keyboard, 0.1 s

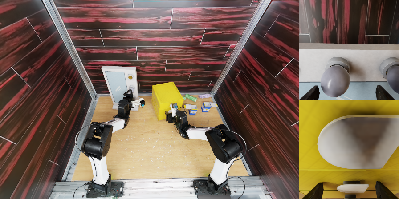R 166 765 544, -24 37 90, 96 0 26, 68. L -133 659 625, 10 3 99, 2 100 -4, 76. Camera 882, 1 75 66, 100 -1 0

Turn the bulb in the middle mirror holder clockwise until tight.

R> x1 L> a1 s3
